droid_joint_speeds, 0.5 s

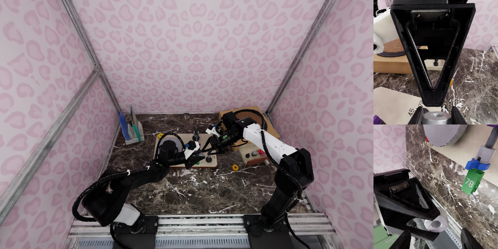R joints 24 102 87 -63 -51 15, 281 -37 210, -20 77 -60, 17 -58 -80, 54. L joints -34 84 36 33 39 11, 269 -8 198, 26 -95 -20, -97 -26 0, 31. Camera -115 61 888, 65 0 -76, -1 -100 -1

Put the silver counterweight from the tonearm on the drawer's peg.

[0.04, 0.01, -0.04, 0.10, 0.01, 0.07, 0.42, 0.00, 0.00, 0.00, 0.00, 0.00, 0.00, 0.73]
